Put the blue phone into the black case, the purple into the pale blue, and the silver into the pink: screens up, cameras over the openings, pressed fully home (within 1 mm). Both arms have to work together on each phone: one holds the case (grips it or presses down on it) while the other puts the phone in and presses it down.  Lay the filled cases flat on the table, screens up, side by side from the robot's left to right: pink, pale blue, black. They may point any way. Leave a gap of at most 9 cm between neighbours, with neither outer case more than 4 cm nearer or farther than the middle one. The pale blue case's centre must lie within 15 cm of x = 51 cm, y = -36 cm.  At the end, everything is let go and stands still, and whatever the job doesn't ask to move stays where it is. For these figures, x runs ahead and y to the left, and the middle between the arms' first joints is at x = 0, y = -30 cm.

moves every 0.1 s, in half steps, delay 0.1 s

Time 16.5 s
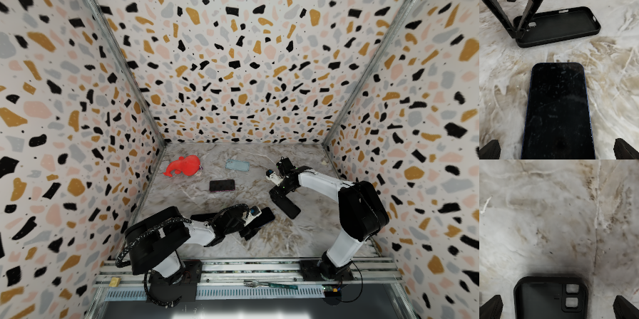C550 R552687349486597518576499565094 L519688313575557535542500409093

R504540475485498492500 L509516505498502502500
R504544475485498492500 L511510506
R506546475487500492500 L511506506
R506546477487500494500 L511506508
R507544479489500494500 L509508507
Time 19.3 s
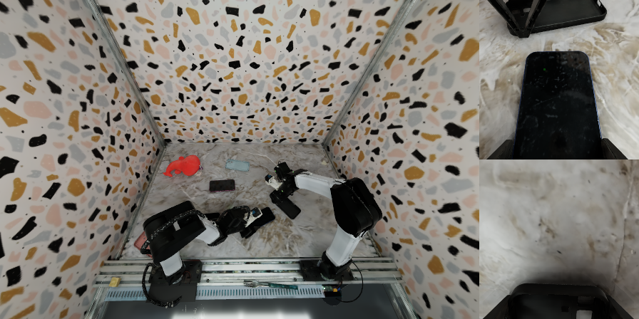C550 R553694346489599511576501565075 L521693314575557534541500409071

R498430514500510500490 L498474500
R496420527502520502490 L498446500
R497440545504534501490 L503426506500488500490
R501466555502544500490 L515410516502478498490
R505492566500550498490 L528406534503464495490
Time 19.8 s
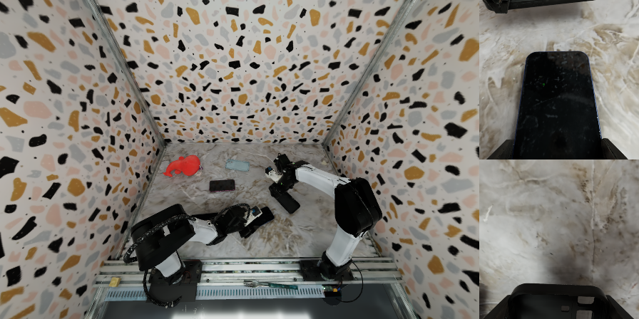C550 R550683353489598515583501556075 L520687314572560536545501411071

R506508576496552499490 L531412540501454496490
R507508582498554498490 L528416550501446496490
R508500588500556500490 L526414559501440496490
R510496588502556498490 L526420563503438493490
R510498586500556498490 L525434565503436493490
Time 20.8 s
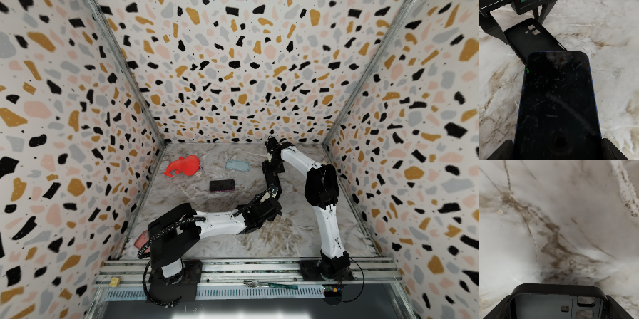C550 R547687382498599516600501505075 L537673332538561569587502450071

R516520501500508498490 L519512558509436494490
R515528504 L515522554509440494490
R515534504 L508524547510444496490
R513530506 L500520538510450498490
R512522510 L495514529510460498490
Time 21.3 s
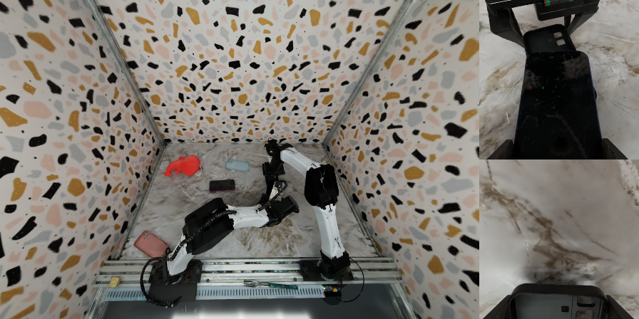C550 R547691381499599514600501503075 L544682342516561577598502478071

R512516510 L491508522510468498490
R513514508 L490504516510474500490
R513514506 L492500513510478500490
R513514506 L492496513510480500490
R513514506 L492496511511482502490
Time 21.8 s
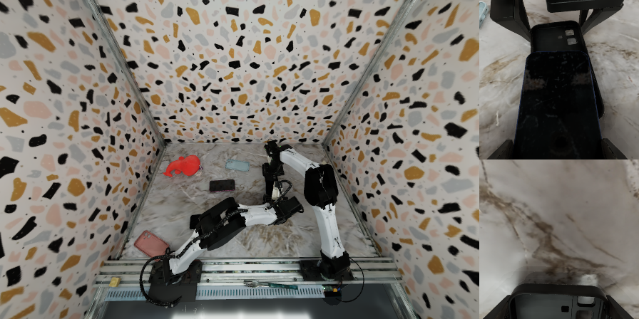C550 R547692381499599515600501503075 L545687345507561579599501490071

R513512506 L492494513511484502490
R515512504 L492496513511484502490
R515512504 L489494510511486502490
R515510504 L489488510511488504490
R513506504 L487486508511488504490
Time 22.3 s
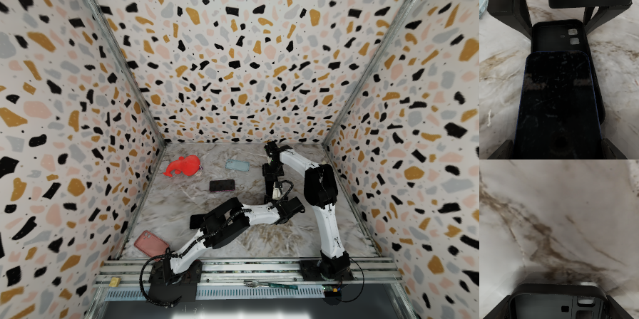C550 R548694381499599515600501502075 L546689346504562579600501494071

R509502505 L487482508511490504490
R503500504 L487480506511490504490
L487480506511492504490
L489482506511492502490
L493486505508494501490
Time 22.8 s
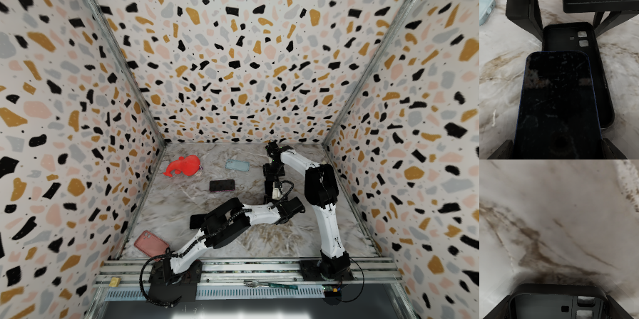C550 R549694382500599516600500501075 L544689346501560580600502497071

L496488503506496501490
L500492500
L502494500
hold
hold
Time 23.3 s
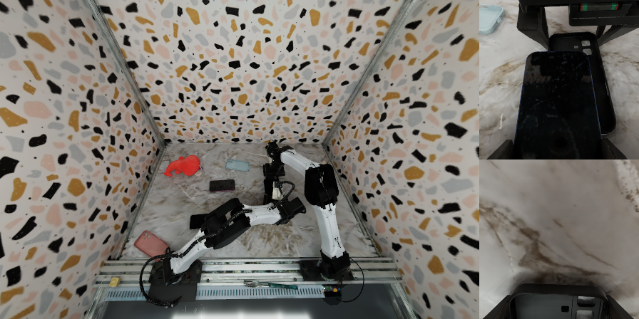C550 R549694382500599516600500501075 L544687347499557582600503499071

hold
L522504521502500500490
L539506538506498499490
L548510547508496501490
L525516532505498505490
L499518535501498508490
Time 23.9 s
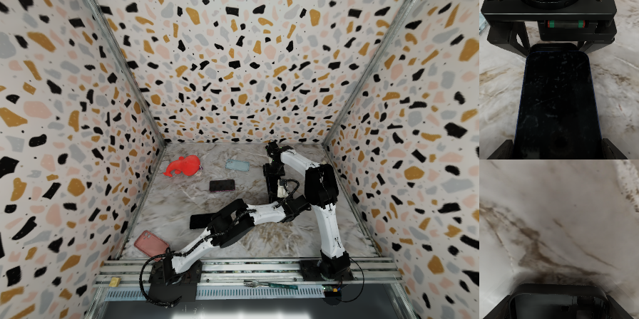C550 R549694382500599517600500501075 L553687351500554584600499500071

L488516538499500506490
L489510544
L493510542
R499502496 L500510536
L505510530
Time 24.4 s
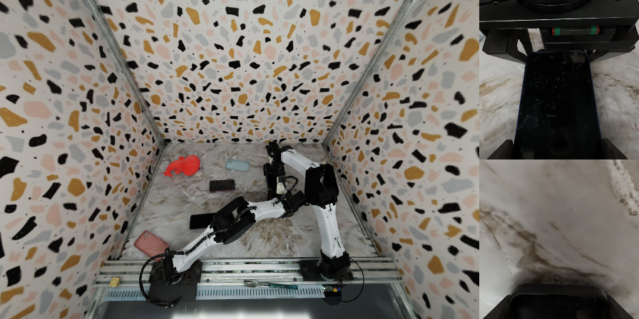C550 R549694382500599516600500501075 L550688357497554584600503502071

L506510525
L506510525
L507510521
L507510519
L507510517
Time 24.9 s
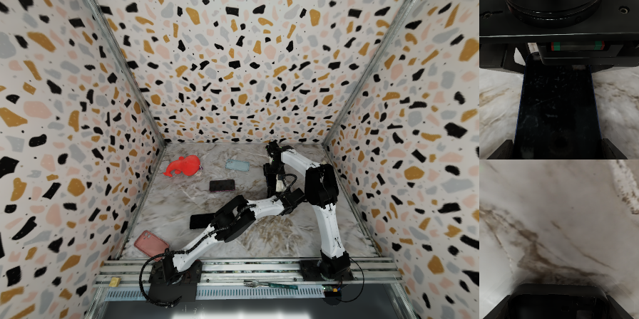C550 R549694382500599516600500501075 L550689360496553585600504502071

L506510515
L508508513497504496490
L508510511497504496490
L508510511497504496490
L508510509495504497490
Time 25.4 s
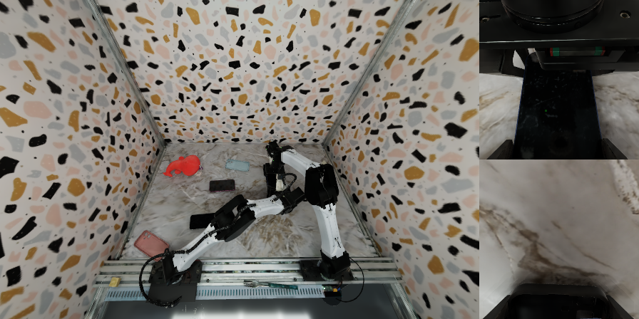C550 R549694382500599516600500501075 L550689361496553585600504502071

L508510509495504497490
L507508507495504497490
L507506503
L506506501
L504506499
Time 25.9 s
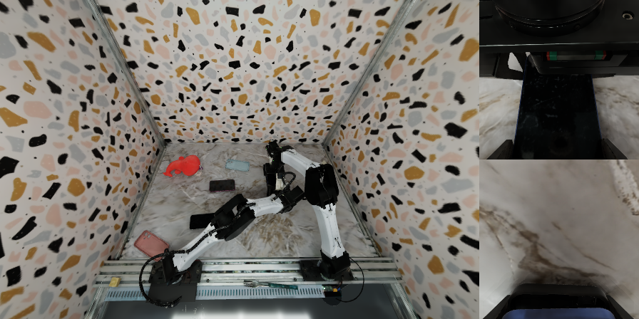C550 R549694382500599516600500501075 L550689362498554584600503501071

L504504497
L502504498
L502504498
L502504498
L502504498
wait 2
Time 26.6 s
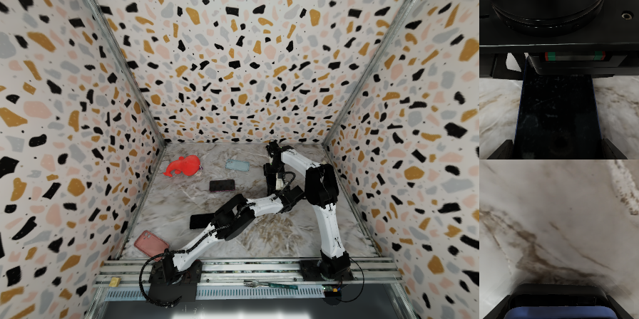C550 R549694382500599516600500501075 L551690362499554584600502500071

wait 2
L498512500
L498522500
L498520500500500500514
L496520501500500500514
R497498496 L494518499500500502512
L491516495
L487518496497500507500
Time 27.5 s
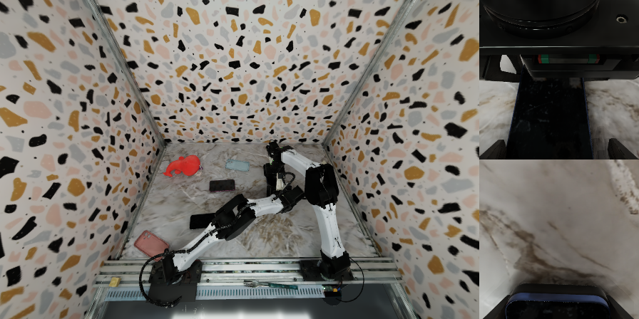C550 R550694382500599516600500500075 L552690363500553585600499500084

L485518494497500507500
L487518494497500507500
L489514496497500505500
L494504499
hold
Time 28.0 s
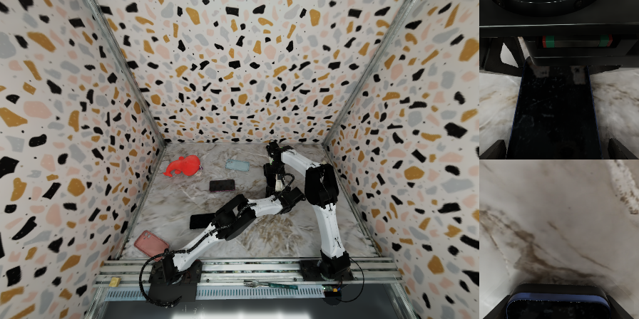C550 R550694382500599516600500500075 L551692362499554584600502500084

L496462501
L498424500
L501424506498498500460
L506422513497498494460
L507428519499498492469
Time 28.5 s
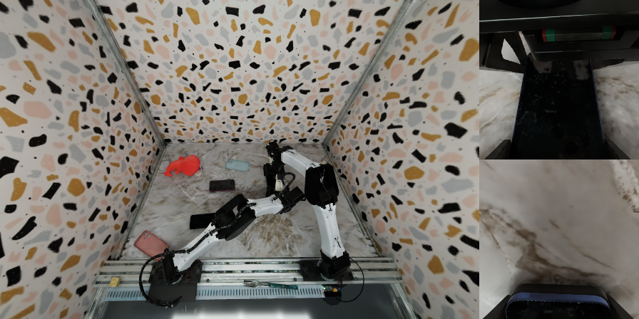C550 R549694382499599515600501500075 L550692361497558581600506499074

R501498506 L508430525501498492469
R501498506 L510458527505498491469
R503498506 L510488527509496491490
R503498506 L510498527511496490490
R501498506 L510504527511496490490
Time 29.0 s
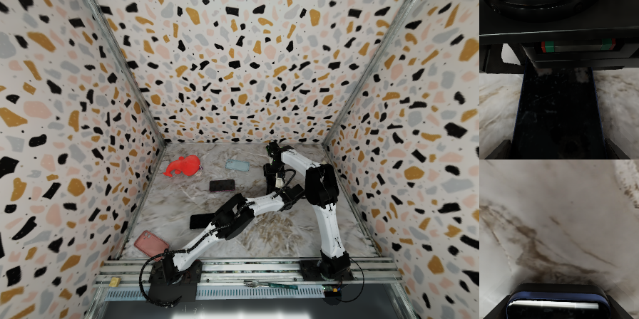C550 R549694382499599515600501500074 L550691361497561579600506499074

L505520517503500495490
L497538507496502501490
L489560494487504508490
R498498498 L481584483478506514490
R497498496 L473606472471508519490
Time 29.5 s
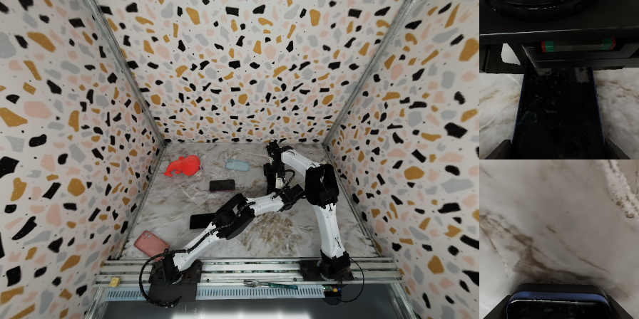C550 R550694383501598517600499500074 L550692362498559580600504499074

R497498496 L468622463465510522490
R498498498 L466624463465510524490
R497498496 L466622463465510524490
R497498496 L466622463465508524490
R497498496 L465622461465508524490
R497498496 L466622463465508524490
R497498496 L466622463465510522490
R497498496 L466620463465508522490
L466622463465510524490
